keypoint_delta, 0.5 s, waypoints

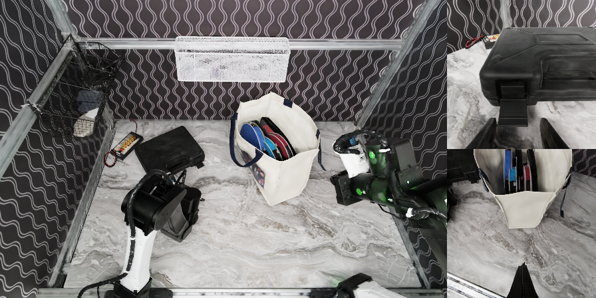R 284 556 343, -22 76 61, 94 0 34, 0. L -202 864 504, -53 25 81, 84 3 54, 49. Camera 888, 1 78 62, 100 -1 0

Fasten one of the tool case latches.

R500500500496500498504500502 L498497501502496504495497498
